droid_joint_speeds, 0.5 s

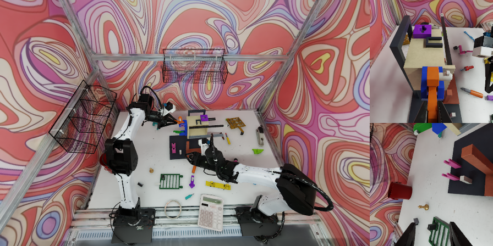R joints 51 84 38 22 -4 59, 259 30 147, 52 74 -43, 19 -59 -79, 39. L joints -7 116 110 -64 62 68, 416 104 254, 5 -90 -44, -100 -6 0, 10. Camera -123 65 890, 64 -2 -77, -2 -100 1

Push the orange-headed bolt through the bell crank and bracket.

[0.25, 0.16, 0.38, -0.87, 0.55, 0.20, 0.57, 0.00, 0.00, 0.00, 0.00, 0.00, 0.01, 1.00]
